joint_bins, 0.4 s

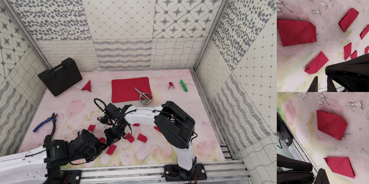R joints 56 110 71 -37 -36 22, 138 74 53, -39 51 -77, 47 -61 -64, 0. L joints -65 52 23 -24 -8 -97, 118 95 61, 34 -49 -80, 46 -66 60, 15. Camera -106 -68 794, 62 -3 -79, -5 -100 0

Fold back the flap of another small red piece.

125 160 185 112 131 142 0 192 90 119 110 152 161 43
